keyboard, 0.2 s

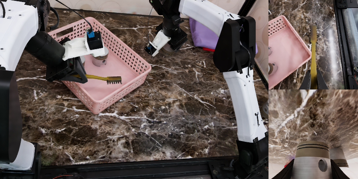R 268 634 783, 30 91 29, -64 -3 77, 55. L -35 505 446, 66 74 10, 15 -1 -99, 10. Camera 703, 15 76 64, 98 -19 0

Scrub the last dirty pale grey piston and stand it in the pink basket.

R> a12 r9 s23 k5 e2 j12 x41 L> x10
